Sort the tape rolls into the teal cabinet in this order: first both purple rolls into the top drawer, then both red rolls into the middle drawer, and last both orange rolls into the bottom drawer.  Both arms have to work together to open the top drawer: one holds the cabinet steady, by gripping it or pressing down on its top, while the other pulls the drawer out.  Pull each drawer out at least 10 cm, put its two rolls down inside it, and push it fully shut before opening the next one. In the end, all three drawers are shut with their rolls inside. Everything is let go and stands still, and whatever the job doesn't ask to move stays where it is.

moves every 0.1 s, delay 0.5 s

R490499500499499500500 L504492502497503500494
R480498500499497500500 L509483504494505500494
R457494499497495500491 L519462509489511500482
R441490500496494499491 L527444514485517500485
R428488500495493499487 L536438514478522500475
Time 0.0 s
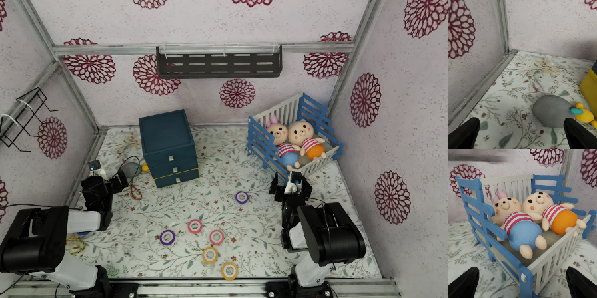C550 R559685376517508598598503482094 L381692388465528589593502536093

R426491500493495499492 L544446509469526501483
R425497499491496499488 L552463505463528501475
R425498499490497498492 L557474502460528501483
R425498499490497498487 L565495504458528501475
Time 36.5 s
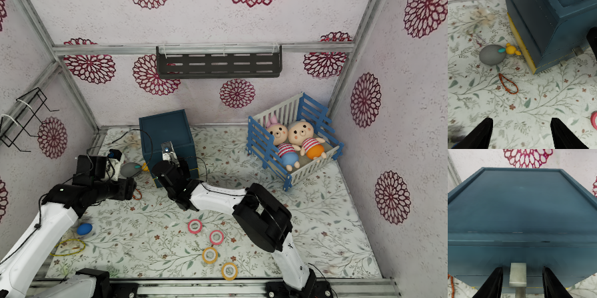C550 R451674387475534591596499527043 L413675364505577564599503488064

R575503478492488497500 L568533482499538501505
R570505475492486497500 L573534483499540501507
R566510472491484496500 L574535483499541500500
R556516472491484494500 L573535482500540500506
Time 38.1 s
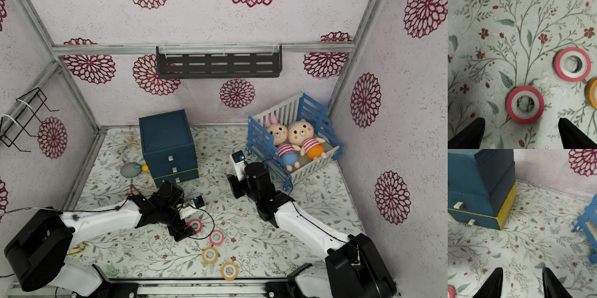C550 R506674373457549576588502548043 L469711345544587522540503409081

L506496501
hold
hold
hold
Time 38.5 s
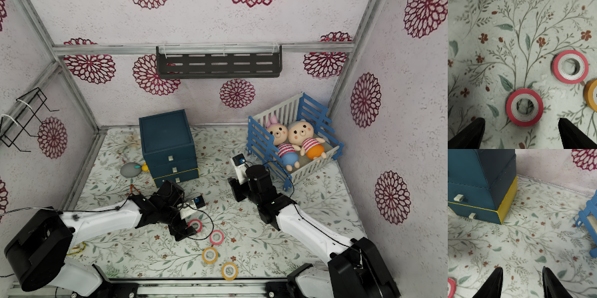C550 R507677371458551575587501549043 L471710345546586522539503408081

hold
hold
hold
L500510500
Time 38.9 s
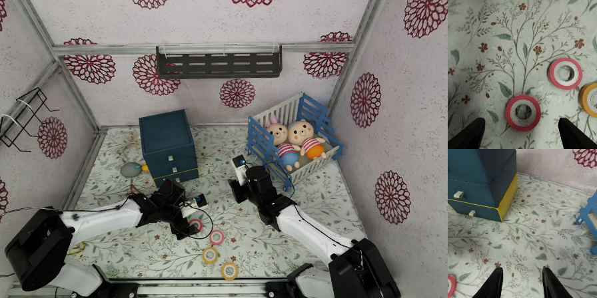C550 R507677370458552574587501549043 L473709345548585522538502407081

L500519499
L500526498
L498530496
L499524498
L499518500
L500514501
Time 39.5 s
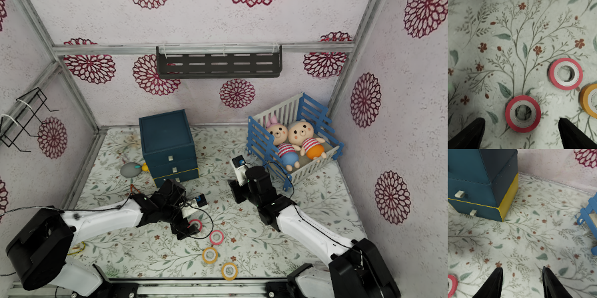C550 R507677370458552574587501549043 L473710346549585522538502407081

L499514500
L497511498
L497508497
L495508496
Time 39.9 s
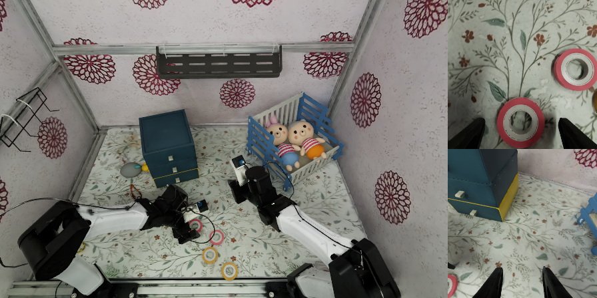C550 R507677370458552574587501549043 L473718345548585521537502407081

L494508495
L494508495498499502500
L493508495498499502500
L493508495498499503462
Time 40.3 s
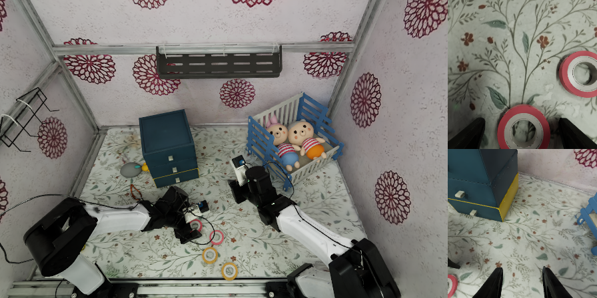C550 R507677370458552574587501549043 L474720346550584522537503407081

L493508495498499503462
L493508496498498503479
L492508496498498503490
L492499496498499504491
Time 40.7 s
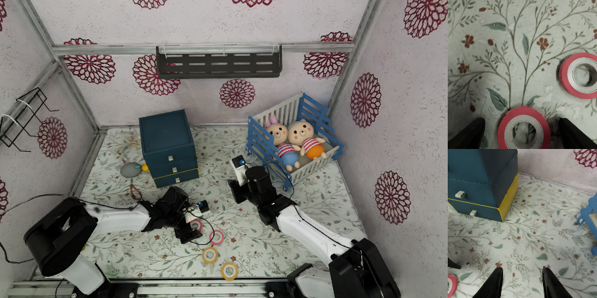C550 R507677370457552574587501549043 L475720346550583523537503407081

L492490496498499504491
L488474496498498504490
L485457499499496503490
R492502502500501500500 L470451507503485500490
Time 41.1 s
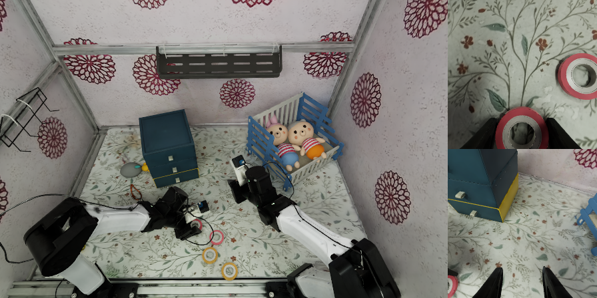C550 R507677370457552574587501549043 L475720346551583523537503407054

R484504503501502501500 L455453512505475498490
R465508508503505501500 L434465514504464498490
R452511514505509502500 L424475513502459499490
R438511519508512504500 L421478513502456499490
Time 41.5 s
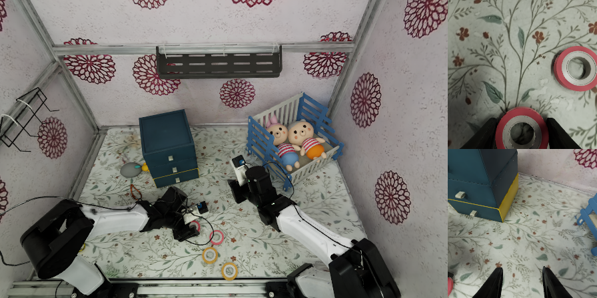C550 R507677370457552574587501549043 L473718344548585520537501407054

R432502526512516506500 L421476514502455499490
R429496531514519509500 L422476513503456498490
R428494532515520510500 L423478511502457498490
R436495529514520509500 L432482507502462499490
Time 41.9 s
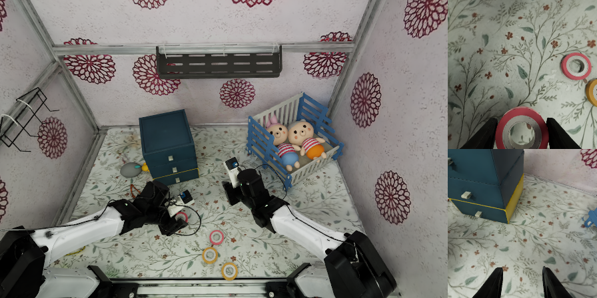C550 R499680369457552574587500550043 L459703347546582535557504418054

R443498526513519508500 L441485505501467499490
R459499526510516506500 L457487504501475499490
R470500528507513505500 L467487504502481499490
R486500529504510502494 L481486504503488500490
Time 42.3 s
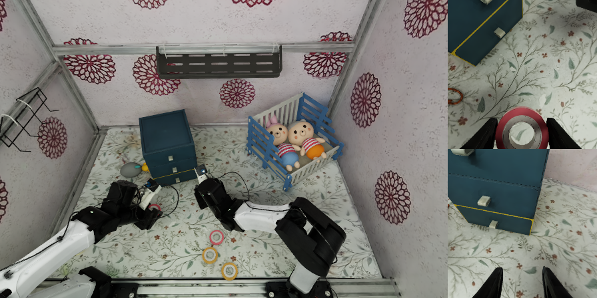C550 R475688372462547580590497544043 L434695352529578555586504450054

R493501529502507501494 L488485505504492500490
R499503525501505499500 L493485505505495500490
R501507523500504498500 L494484506505496500490
R504511518499503497500 L494484506505496501490
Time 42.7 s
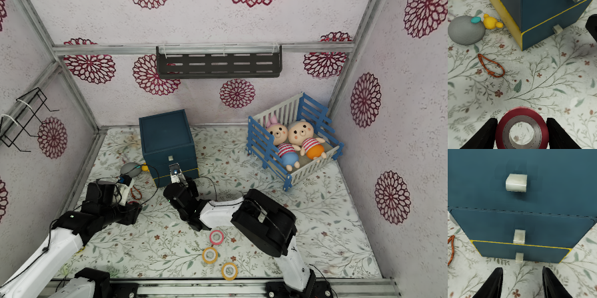C550 R454689378470535588595499533043 L417693353511579561598502479054

R503511513499502496500 L494484506505496501490
R503511509498502496500 L495486506505497501490
R502511508498501496500 L496491504503498500490
R502511508498501497500 L497497502
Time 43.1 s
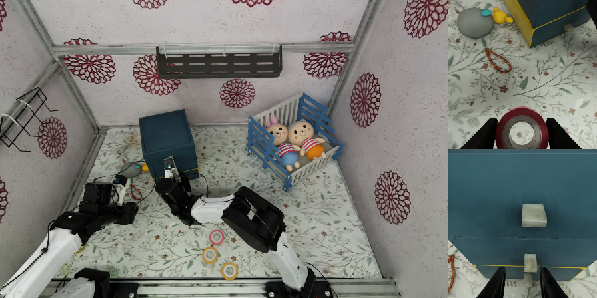C550 R449686383472531591596502529038 L414693352508580560599502484054

R503511508498501496500
R503510507499501497500
R502507504
R500503501
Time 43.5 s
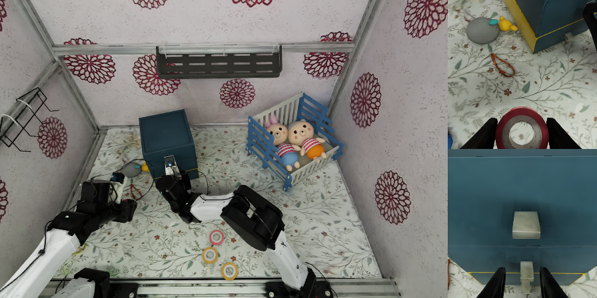C550 R449686385473530591596502527038 L413690354506577563599503487054

hold
R499498500
hold
hold
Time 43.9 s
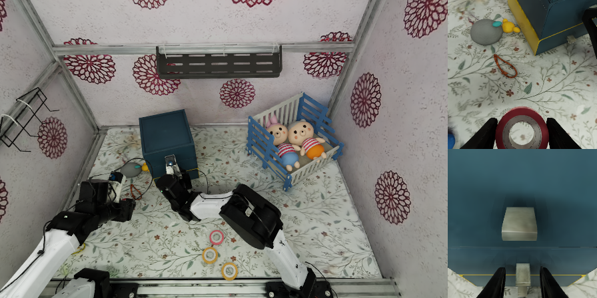C550 R450688387475532591597501526038 L412689354505577564599503488054

hold
R499499500500500500470
R499499500500500500470
R499500500500500500486
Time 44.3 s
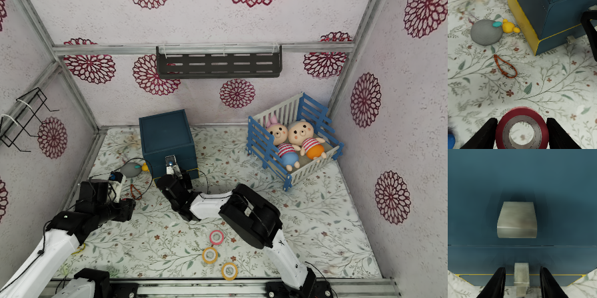C550 R450689387475532591597500526038 L412689354505577564599503488054

R499500500500500500494
R502500490500500500494
R505500480500500500494
R513501460
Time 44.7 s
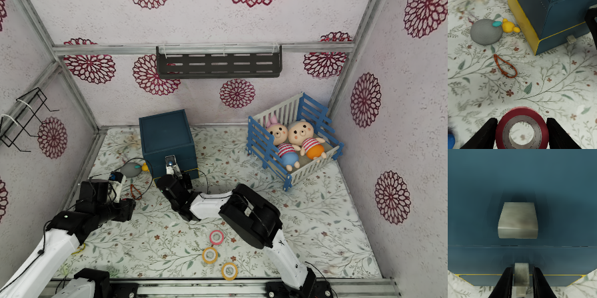C550 R450689387475532591597500526019 L412689354505577564599503488054

R519501441
R523501429
R523501427
R522501430
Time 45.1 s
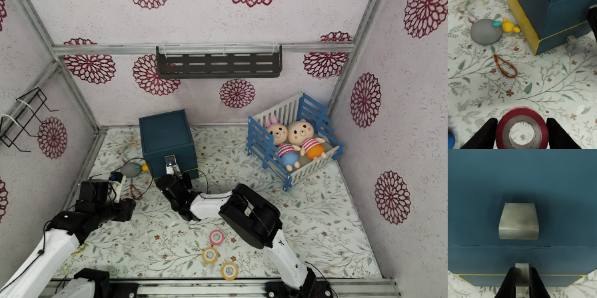C550 R450689387475532591596500526015 L412689354505577564599503488054

R522501433
R518500447
R515500459
R510500476
